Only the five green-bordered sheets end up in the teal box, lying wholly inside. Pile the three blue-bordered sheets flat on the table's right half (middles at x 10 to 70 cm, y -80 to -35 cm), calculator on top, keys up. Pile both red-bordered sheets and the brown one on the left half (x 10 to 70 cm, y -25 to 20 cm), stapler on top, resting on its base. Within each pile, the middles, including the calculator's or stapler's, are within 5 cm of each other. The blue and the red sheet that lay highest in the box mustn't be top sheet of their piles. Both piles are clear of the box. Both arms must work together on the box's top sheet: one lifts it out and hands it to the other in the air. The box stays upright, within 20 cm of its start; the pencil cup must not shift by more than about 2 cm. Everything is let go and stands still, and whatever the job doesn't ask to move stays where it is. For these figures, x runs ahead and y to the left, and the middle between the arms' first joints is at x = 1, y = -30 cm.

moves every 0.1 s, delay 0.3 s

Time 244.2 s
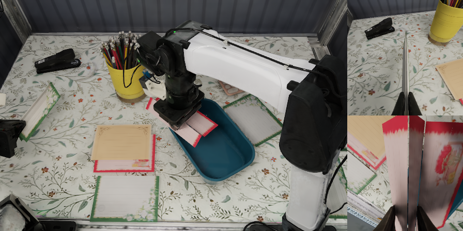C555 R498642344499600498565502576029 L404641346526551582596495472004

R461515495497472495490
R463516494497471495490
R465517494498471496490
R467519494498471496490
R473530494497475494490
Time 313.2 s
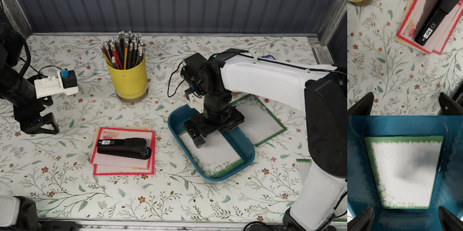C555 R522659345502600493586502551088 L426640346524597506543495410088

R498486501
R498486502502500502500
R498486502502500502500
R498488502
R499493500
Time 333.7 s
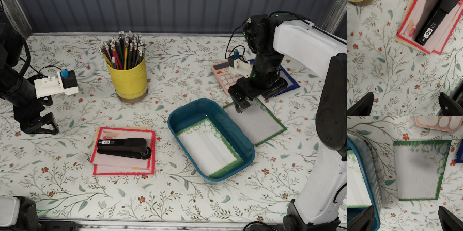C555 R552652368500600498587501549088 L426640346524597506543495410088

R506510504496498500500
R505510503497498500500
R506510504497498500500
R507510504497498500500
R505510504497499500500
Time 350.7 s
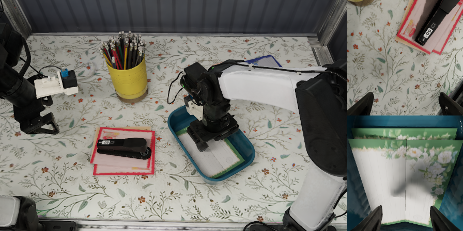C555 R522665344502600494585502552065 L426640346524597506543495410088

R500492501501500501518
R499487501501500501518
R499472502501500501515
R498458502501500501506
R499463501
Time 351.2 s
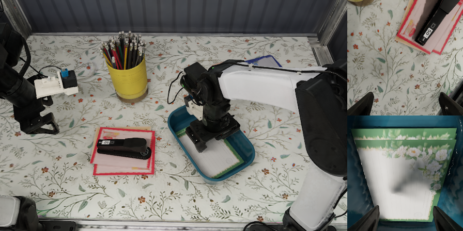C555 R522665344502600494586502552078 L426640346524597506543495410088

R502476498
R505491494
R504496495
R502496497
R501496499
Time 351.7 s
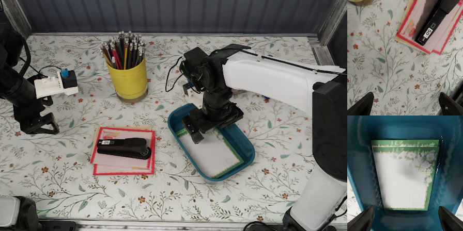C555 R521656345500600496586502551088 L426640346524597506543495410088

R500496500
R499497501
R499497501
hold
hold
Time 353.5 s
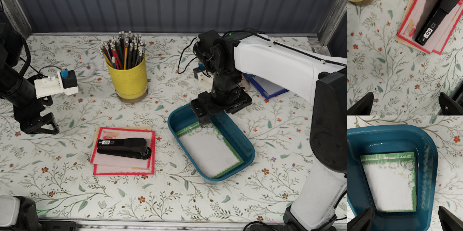C555 R526652356498600500589502546088 L426640346524597506543495410088

R512511539500500500500
R512512540500500500500
R512513541500500500500
R512515538499500500500
R512518537499500500500
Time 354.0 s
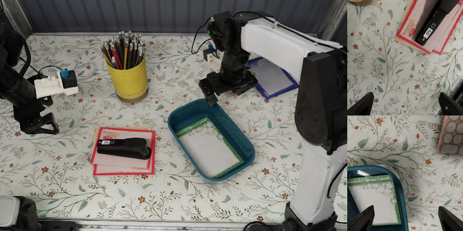C555 R532651374497600504591501542088 L426640346524597506543495410088

R511521537498500501500
R511523536498500501500
R511527536498501501500
R510529534498501501500
R508530531
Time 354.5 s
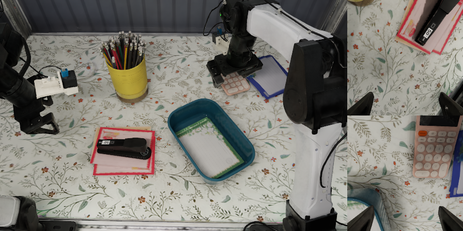C555 R538652391496600509592500538088 L426640346524597506543495410088

R505527521497500501500
R504528515497499501500
R503528510497499501500
R502528512497499501500
R501529512
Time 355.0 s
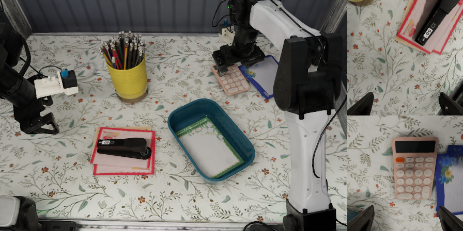C555 R543657405495599512594500535088 L426640346524597506543495410088

R501528511
R500526507498499501500
R500524506
R500524507
R500526508
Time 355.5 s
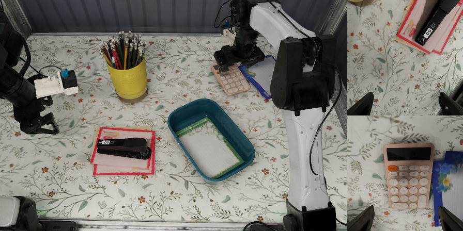C555 R545661409495599511594501534088 L426640346524597506543495410088

R500526508
R499523506
R498519504
R498518503
R498518502
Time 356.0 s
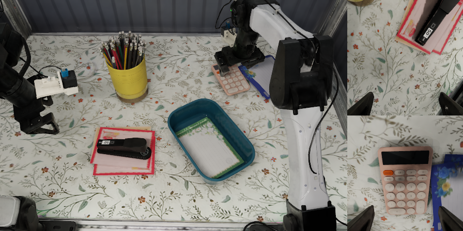C555 R546663411495599512594501534088 L426640346524597506543495410088

R498517501
R499512500
R500505500
hold
hold
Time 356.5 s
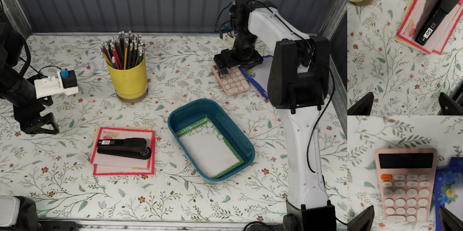C555 R545668411494599510594502535088 L426640346524597506543495410088

hold
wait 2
R501502497500499500500
R503504495500497500500
R503503495500497500500
R502497499502497501500
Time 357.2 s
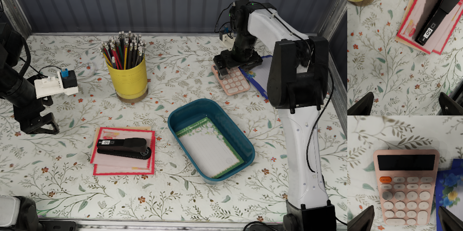C555 R545668412494599510594502535088 L426640346524597506543495410088

R500492504504498501500
R499490504504499501500
R499488504504499501500
R499487503503500501500
R499486503
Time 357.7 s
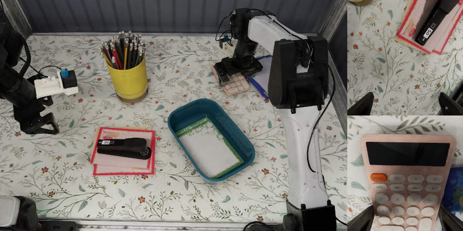C555 R546674409494600507593503538088 L426640346524597506543495410088

R499486503
R499486502
R500486502
R500486502
R500488502
R500492501
R500497501
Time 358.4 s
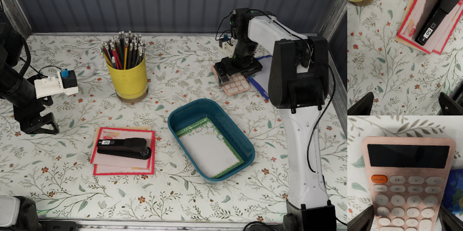C555 R546673410493599508592503538088 L426640346524597506543495410088

hold
hold
R500502500
R500503500
R500503500
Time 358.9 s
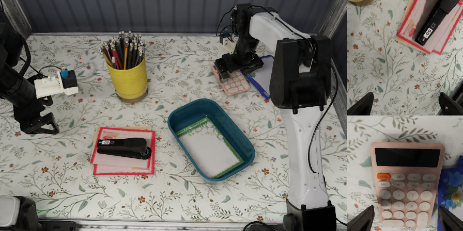C555 R546670410493599510592503538088 L426640346524597506543495410088

R500503500
R500502500
R500502500
R500502500
R500503500
R499504500500502500500
R500506500
R500507500
R500509499
R500510498
R500512497
R500513498
R500514498
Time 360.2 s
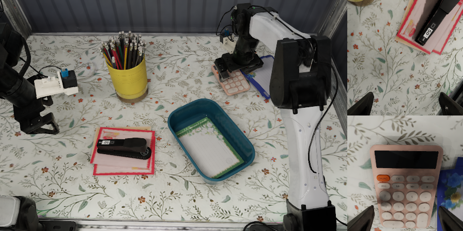C555 R546670411493599511593503537088 L426640346524597506543495410088

R500515498
R500513498
R500510498
R500509498
R500509498
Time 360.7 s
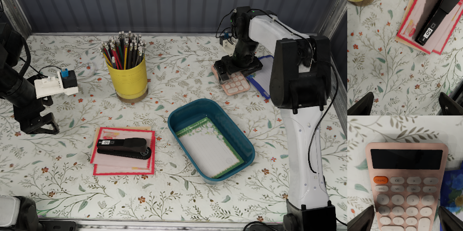C555 R546673411493599511593503537088 L426640346524597506543495410088

R500509497
R500509497
R500509497
R501507498
R501505499
R501504499
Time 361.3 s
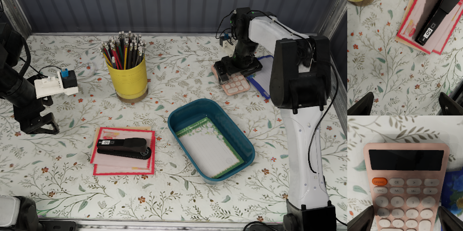C555 R546674411493599511593503537088 L426640346524597506543495410088

R500504499
R500504499
R501503499
R501503499
R501503499
R500503499
R501503499
R501501500
hold
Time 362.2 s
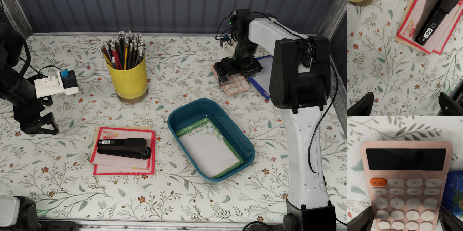C555 R546674410493599510593503536088 L426640346524597506543495410088

hold
hold
R500499501500499500487
R500499501500499500487
R500498501500499500491
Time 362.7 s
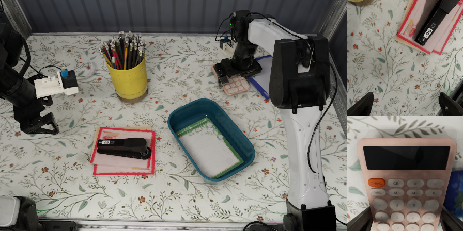C555 R546675410493599510593503536088 L426640346524597506543495410088

R499498501500500500491
R500499500500500500491
hold
hold
R500492499
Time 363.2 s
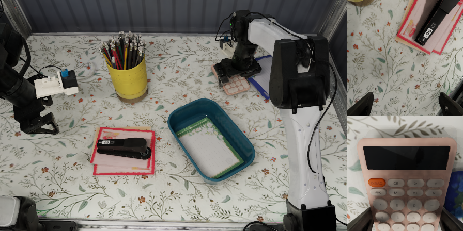C555 R546675410493599510593503536085 L426640346524597506543495410088

R500485498
R501475493
R502466490
R501468492
R501469496504500500490
R500473499505500500490
R500477500504500500490
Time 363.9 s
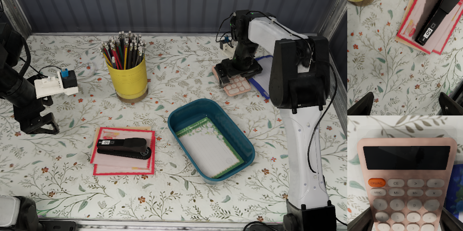C555 R547674408494600506593504536085 L426640346524597506543495410088

R500479500504500501490
R500478501504500501490
R500480502504500501490
R499484502504500501490
R500493501
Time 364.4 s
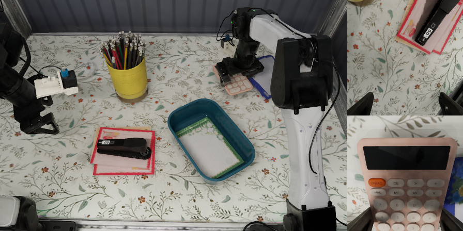C555 R547671407494600506593503536085 L426640346524597506543495410088

hold
R500504501
R500504501
R499504501
R499504501
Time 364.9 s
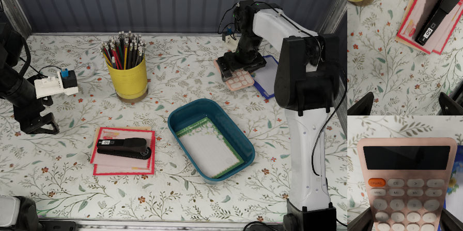C555 R547666407494599510593502536085 L426640346524597506543495410088

R499503501
R500503501
R500503500
R500503500
R500503500
R514503503
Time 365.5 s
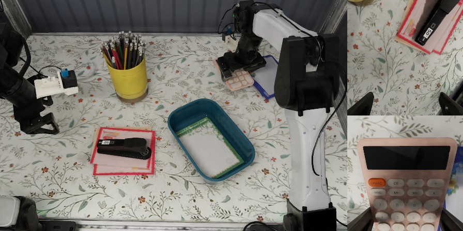C555 R547666407493599511593502536085 L426640346524597506543495410088

R529503505
R541503508
R536503507
R534503507
R532503507498497500490
R533504507498496501490
R526505504497496501490
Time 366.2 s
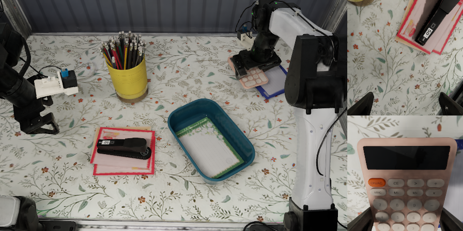C555 R560665410494599512594501533085 L426640346524597506543495410088

R530510502497497501490
R532515502497497501490
R529517503497497502490
R517521502497497502490
R507524500498497502490
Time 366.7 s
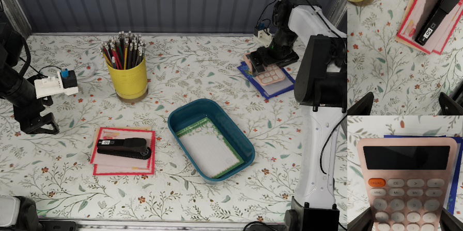C555 R574665413495599513594500534085 L426640346524597506543495410088

R499520499498498502490
R494517500499497502490
R494512501
R494511500
R494510499498499502506
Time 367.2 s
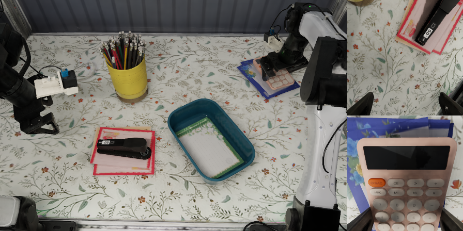C555 R582671413495599511594501534085 L426640346524597506543495410088

R494510498498499502500
R495509497498499501500
R496507498
R497503499
R498501500500500500514
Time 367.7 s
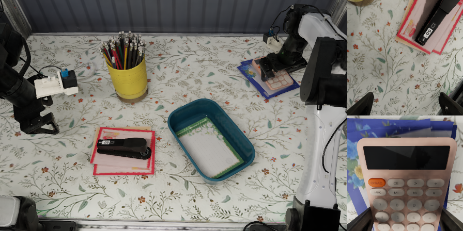C555 R581673413494599511594502535085 L426640346524597506543495410088

hold
hold
hold
hold
hold
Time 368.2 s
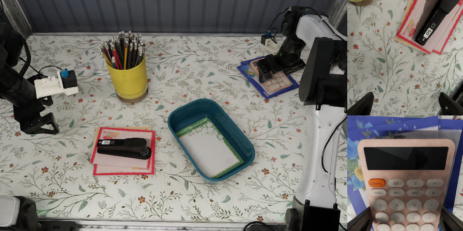C555 R580674413493599511593503536088 L426640346524597506543495410088

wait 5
R501495500
R501492500
R501486500
R501480501
R501466502
R501455502
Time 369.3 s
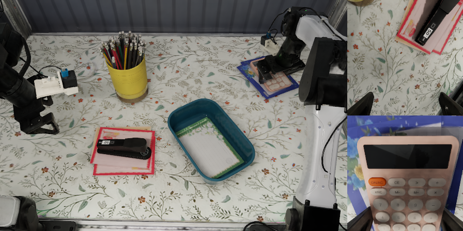C555 R580674412493599510593503536088 L426640346524597506543495410088

R501438501503500500500
R500430498505500500500
R500453492
R499475489
R499488490
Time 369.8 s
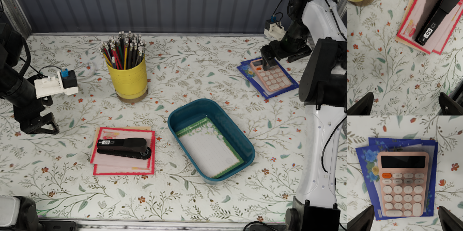C555 R581658416494599515593500536088 L426640346524597506543495410088

R500489494
R500489497
R500488499
R500489500
R500489500
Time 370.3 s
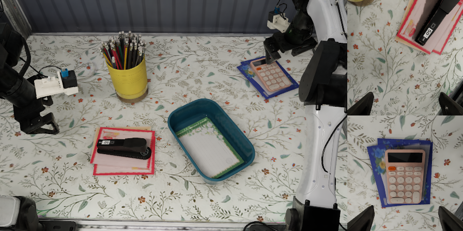C555 R580652413494599514593501536088 L426640346524597506543495410088

R500489501
R500490501
R501493501
R501498501
R501502501
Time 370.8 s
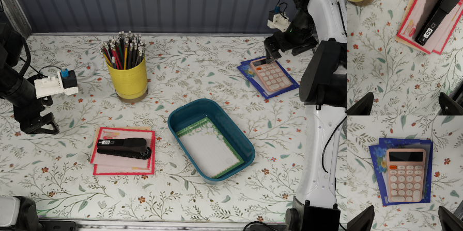C555 R580651413493599514593501536088 L426640346524597506543495410088

R501502501
R501502501
R501503501
R501503500
R501504500
R500504500
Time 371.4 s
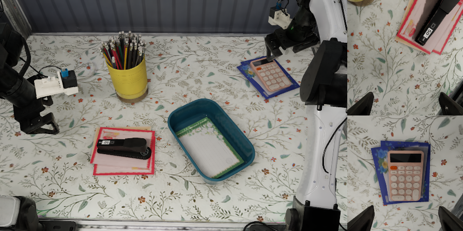C555 R580648413493598516593500536088 L426640346524597506543495410088

R500504500
R500504500
R500504500
R500504500
R500504500
R500504500
R500504500
R500504500
R500504500
R500504500
R500503499
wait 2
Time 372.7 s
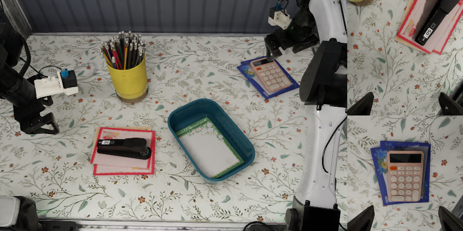C555 R580649414493599516593501536088 L426640346524597506543495410088

done
